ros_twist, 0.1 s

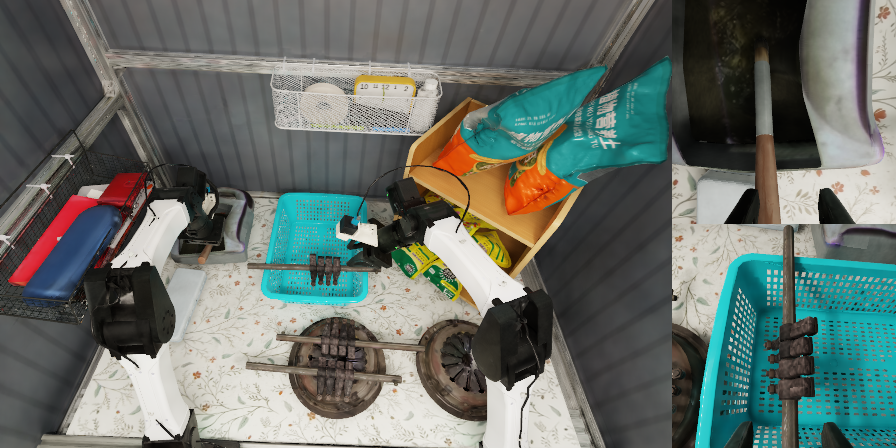R 403 -7 193, 2 72 -69, 100 4 7, 39. L 471 367 129, 31 8 -95, 3 -100 -8, 34. Camera -47 17 871, 62 2 -78, 6 -100 2

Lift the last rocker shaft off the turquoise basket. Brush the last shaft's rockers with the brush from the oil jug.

right_twist: {linear: {x: 0.000, y: 0.000, z: 0.000}, angular: {x: 0.00, y: 0.00, z: 0.00}}
right_gripper: {position: 0.040}
left_twist: {linear: {x: 0.000, y: 0.000, z: 0.000}, angular: {x: 0.00, y: 0.00, z: 0.00}}
left_gripper: {position: 0.035}
